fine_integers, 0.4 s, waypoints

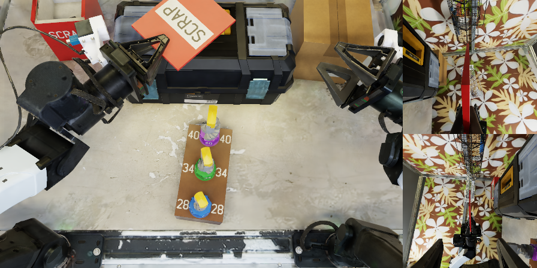R 296 -222 294, 58 81 9, 10 4 -99, 60. L 319 63 307, 71 -70 5, -10 -3 99, 5. Camera 4 9 721, 35 -2 -94, -1 -100 2
29636,-22195,29396,-14409,4189,-5491,5971,31937,6287,30721,14653,5308,7038,478

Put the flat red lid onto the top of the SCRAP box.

29094,-21839,29393,-14417,3982,-5357,6013,32531,17856,28585,13920,8282,8967,0
